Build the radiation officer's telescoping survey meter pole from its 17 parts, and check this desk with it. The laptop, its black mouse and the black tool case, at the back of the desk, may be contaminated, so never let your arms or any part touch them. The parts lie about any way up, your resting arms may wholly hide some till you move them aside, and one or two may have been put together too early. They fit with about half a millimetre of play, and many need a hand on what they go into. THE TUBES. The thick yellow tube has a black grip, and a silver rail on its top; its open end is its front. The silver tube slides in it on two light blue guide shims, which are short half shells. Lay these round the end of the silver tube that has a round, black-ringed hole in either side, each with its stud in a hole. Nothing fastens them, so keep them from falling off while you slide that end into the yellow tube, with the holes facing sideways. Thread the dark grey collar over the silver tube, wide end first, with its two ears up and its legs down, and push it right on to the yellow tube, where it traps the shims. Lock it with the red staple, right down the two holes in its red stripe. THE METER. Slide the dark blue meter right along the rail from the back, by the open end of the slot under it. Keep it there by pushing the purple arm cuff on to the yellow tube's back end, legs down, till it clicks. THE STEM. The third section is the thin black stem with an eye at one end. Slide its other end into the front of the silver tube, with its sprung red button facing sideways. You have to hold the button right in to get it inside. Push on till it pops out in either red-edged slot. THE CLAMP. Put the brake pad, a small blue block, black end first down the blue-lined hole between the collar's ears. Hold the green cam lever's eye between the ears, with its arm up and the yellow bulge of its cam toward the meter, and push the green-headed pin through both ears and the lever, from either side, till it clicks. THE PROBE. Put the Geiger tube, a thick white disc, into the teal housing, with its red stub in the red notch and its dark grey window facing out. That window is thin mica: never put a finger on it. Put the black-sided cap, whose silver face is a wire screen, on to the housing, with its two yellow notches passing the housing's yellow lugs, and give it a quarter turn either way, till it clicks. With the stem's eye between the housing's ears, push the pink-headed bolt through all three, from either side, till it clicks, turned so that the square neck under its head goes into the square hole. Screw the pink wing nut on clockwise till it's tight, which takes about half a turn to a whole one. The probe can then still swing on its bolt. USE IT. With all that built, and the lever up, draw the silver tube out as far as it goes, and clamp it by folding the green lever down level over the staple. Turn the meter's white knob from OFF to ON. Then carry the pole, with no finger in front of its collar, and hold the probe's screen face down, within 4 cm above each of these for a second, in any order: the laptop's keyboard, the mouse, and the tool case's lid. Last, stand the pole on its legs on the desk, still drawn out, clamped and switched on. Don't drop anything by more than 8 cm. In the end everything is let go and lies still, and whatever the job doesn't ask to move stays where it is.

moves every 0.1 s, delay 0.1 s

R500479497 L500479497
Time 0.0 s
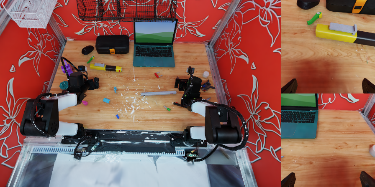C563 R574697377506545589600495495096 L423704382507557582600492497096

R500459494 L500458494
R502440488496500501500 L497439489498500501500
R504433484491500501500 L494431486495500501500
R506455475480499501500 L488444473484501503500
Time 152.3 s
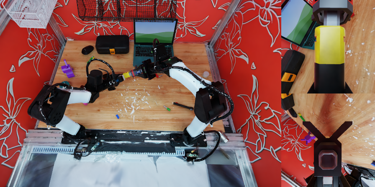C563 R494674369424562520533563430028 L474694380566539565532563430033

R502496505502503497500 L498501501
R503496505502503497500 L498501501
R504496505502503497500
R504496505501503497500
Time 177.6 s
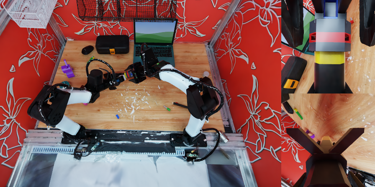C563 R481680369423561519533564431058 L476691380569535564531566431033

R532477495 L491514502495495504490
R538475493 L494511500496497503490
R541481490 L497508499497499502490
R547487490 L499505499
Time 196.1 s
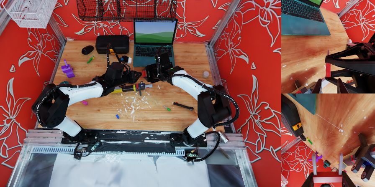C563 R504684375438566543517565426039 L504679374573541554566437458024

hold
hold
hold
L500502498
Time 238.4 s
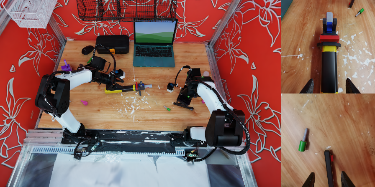C563 R561702341478597507544503590038 L479698364580560501501501400049

R510501494499489496500 L500498501
R507501494498492497500 L499498501
R503501494497494498500
R501501493497497499500
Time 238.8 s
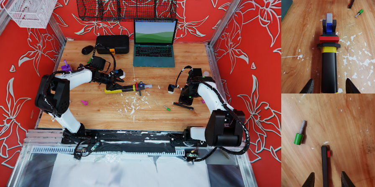C563 R564703342482598508537499593038 L479697364580559501501501400049

R500500493496498500500
R499500493496498501500
R499500492496498501500
R499500493496499501500
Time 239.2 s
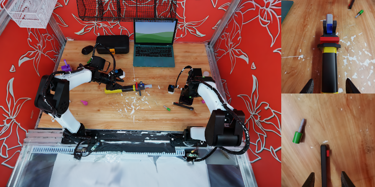C563 R565703342483598508535499594038 L479697364580559502501501400049

R499499494497500501500
R499499496
R499498499
R499498500
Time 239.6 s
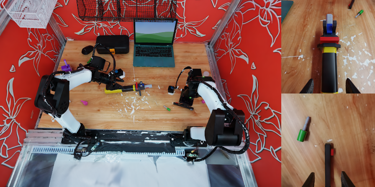C563 R565703340483598505534502594038 L479697364580559502501501400049

R499498501
hold
hold
R499511501 L505509500
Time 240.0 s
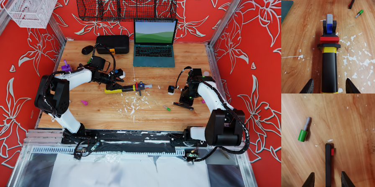C563 R564703340482598504535502594038 L479697364580559502501501400049

R500520501 L509516501501500500500
R500527501 L511522500
R500525499 L509524498
R499521501 L509526497
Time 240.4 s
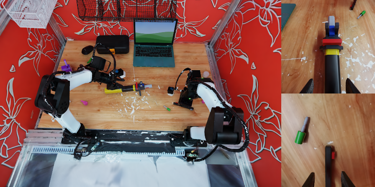C563 R564707340482598504535503594038 L481697366581558504501504400049

R499518503 L507524497497499501500
R499518501 L507523497497499502500
R498517500 L506523496497500502500
R498515499 L506522496497500502500
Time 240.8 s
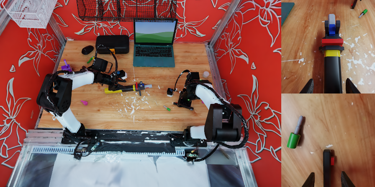C563 R564711341482598505535502594038 L483700366582558504501505400049

R498515499 L506523496497500502500
R498515498 L506523495497499502500
R497515497 L506523495496499502500
R497512497 L504521495496499502500
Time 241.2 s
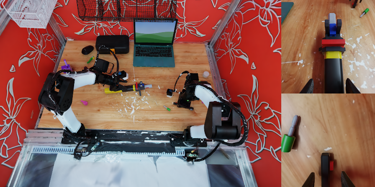C563 R564714341482598505535501594038 L484702366582557504501505400049

R498509497 L503518496497500502500
R498507497 L502517495497500502500
R498507496 L501517494497500503500
R498507495 L501517494497500503500
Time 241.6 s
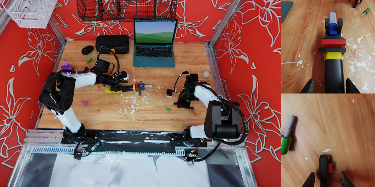C563 R564715342482598506535500594038 L485703366582557504502505400049

R498507495 L501517494496500503500
R498505495 L501515494497500502500
R498503497 L500509497
L500503499
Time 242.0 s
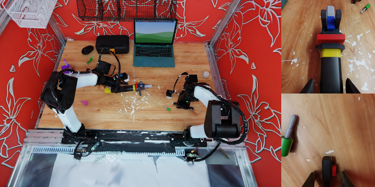C563 R564717340482598505535502594038 L485706365581559502501502400049

hold
hold
hold
hold
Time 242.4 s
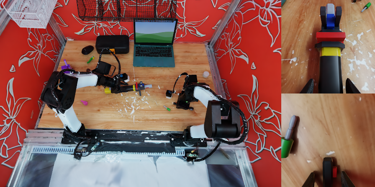C563 R564717340482598505535502594038 L485707365581559503502502400049

R500500500500500499470 L500500500500500500473
R501500500500500499470 L500500500500500500473
R501500500500501499486 L500500500500500500485
L500500500500500500489
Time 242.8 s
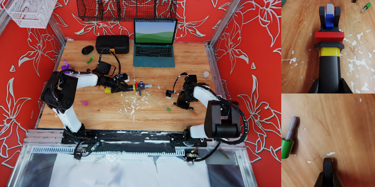C563 R563717340482598505535502594012 L485707365581559503502502400033

L500500500500500500489
L500500500500500500489
R501500500500500499504
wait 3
R501485500 L500488500
R500470501 L500476500
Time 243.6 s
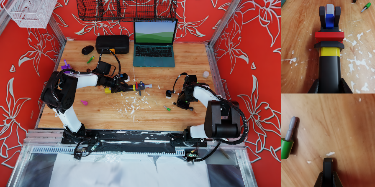C563 R563717340482598505536502593013 L485707365581559503502502400033

R490456513501495498500 L494465495502499499490
R479448527503490496500 L488454490506498497490
R472455528502487496500 L483451486510498494490
R473466522499488495500 L480453483512498491490
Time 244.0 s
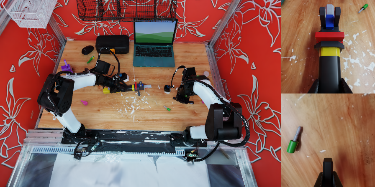C563 R559704347485599508528496596013 L483702362579561504503502400033

R476475516497490495500 L478461483512498491490
R475476514498491495500 L487470489510500492490
R472474516500491495500 L497474495508503493490
R470473515501490495500 L503477500507504493490
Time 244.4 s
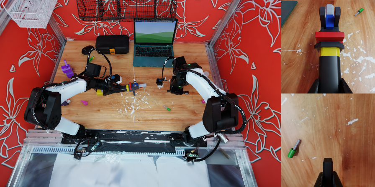C563 R550695355490599507515495599013 L475696358580559512509508401033

R468474514501490495500 L504479500507504493490
R468475512501490495500 L504478501507504493490
R470477509501491495500 L504478501507504493490
R482485505500495497500 L504479501506504493490
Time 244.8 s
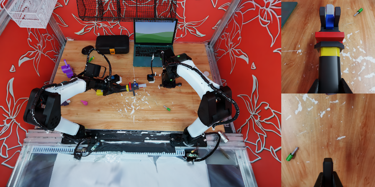C563 R538687360494599509501491600013 L475695357580558512508509401033

R484489503499496497500 L504483501505503494490
R485491502499497498500 L504488502503502496490
R481490504500496498500 L503493503502501498490
R481490503501496499500 L501495503
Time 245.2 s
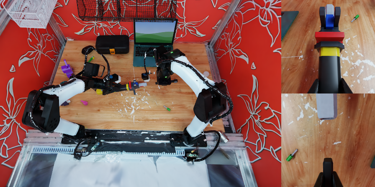C563 R532683362497600509495491599013 L476691357583554511506511401033

R486491503 L501496504
R488494503 L501497504
R490497503 L500498503
R489499502
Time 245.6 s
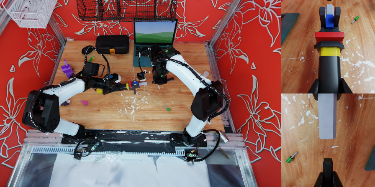C563 R527682362498599510492490599013 L477690357584553512506513401033

R489500502
R488499503500500501500
R490498503
R493497504
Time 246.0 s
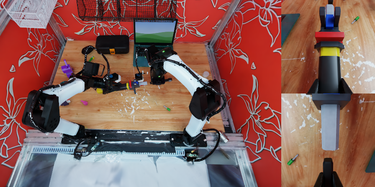C563 R525682362498600509491491599013 L477690358584553512506513401033

R495497504
R496497504
R496497504
R496497504
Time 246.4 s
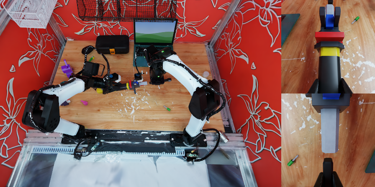C563 R524682362498600509492490599013 L477690358584553512506513401033

R497498503
R498499501
hold
hold
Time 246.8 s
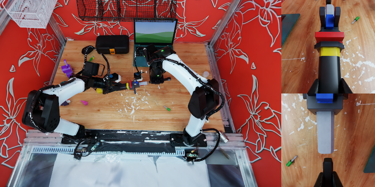C563 R524682363498599510492490599013 L477690358584553512506513401033

R497502499
R496504497500500502500
R494504497
R493504497
R495504497
R497504498
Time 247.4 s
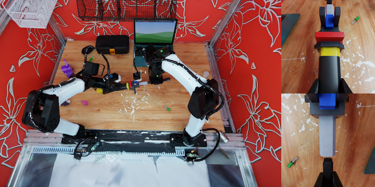C563 R522682362497599510492490599013 L477690358584553512506513401033

R499504499
R499504499
R499504499
R499504499
R500504499
R500503499
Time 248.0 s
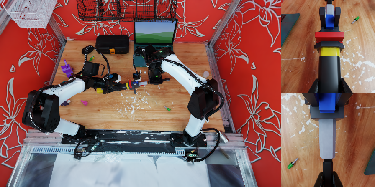C563 R522682362497599510492490599013 L477690358584553512506513401033

hold
hold
hold
hold
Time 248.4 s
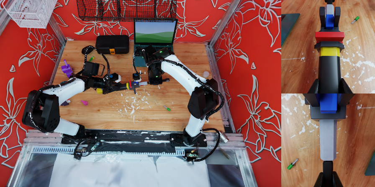C563 R522683362497599509492490599013 L477690358584553512506513401033

R500500499
R499500499
R499500500
R498500500
R498500501
R497500501
R497500501
R497501502
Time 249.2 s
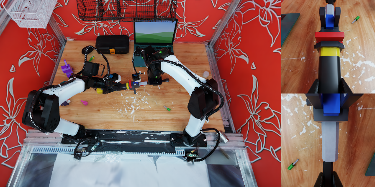C563 R521683362497600509492490599013 L476690358584553512506513401033

R497501502
R497500503
R496500503
R495500503
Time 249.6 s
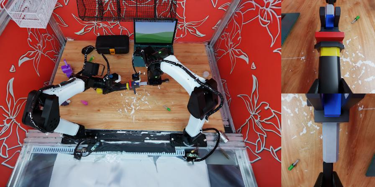C563 R521683362497600509492491599013 L476690358584554512506513401033

R494499503
R493499503
R493498503 L501499500
R492498503 L502498500
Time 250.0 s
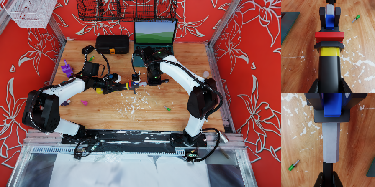C563 R521684361498600508492491599013 L476691358583554512506512401033

R492497503 L502498500
R492497503 L502498500
R492497502 L502498500
R492497502 L502498500
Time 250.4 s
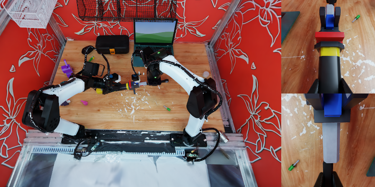C563 R521684361498600509493491599013 L476691358583554512507512401033

R492497502501499503500 L502498500
R492497502501499503500 L502498500
R492497502501499503500 L502498500
R493497502501499503500 L501498500
